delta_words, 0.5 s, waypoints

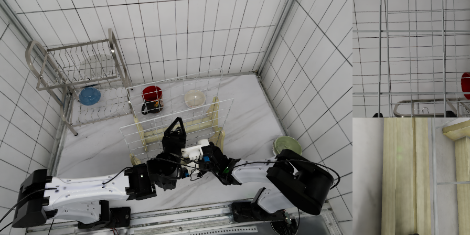R 23 824 315, -69 62 37, -20 -66 73, 0. L -7 535 321, 20 1 98, -3 100 -1, 52. Camera 864, -2 83 55, 100 3 0

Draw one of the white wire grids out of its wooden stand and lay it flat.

R right 6 down 11 near 4 tipnear 2 tipright 2 L left 4 up 94 tipaway 1 tipright 2 close 40
